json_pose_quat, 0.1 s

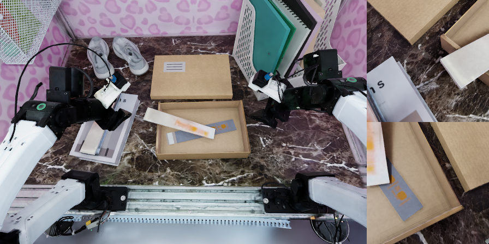R 249 -190 162, 37 60 -71, 91 -40 13, 89. L 237 221 166, 55 -38 -75, -69 -71 -15, 67. Camera -119 1 713, 49 5 -87, 2 -100 -4
{"right": {"position": [0.249, -0.190, 0.162], "rotation": [0.153, -0.760, -0.528, -0.347], "gripper": 0.089}, "left": {"position": [0.237, 0.221, 0.166], "rotation": [0.068, 0.856, -0.375, 0.350], "gripper": 0.067}}

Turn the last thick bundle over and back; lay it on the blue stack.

{"right": {"position": [0.249, -0.189, 0.162], "rotation": [0.153, -0.760, -0.528, -0.348]}, "left": {"position": [0.234, 0.190, 0.172], "rotation": [0.091, 0.835, -0.467, 0.277], "gripper": 0.068}}
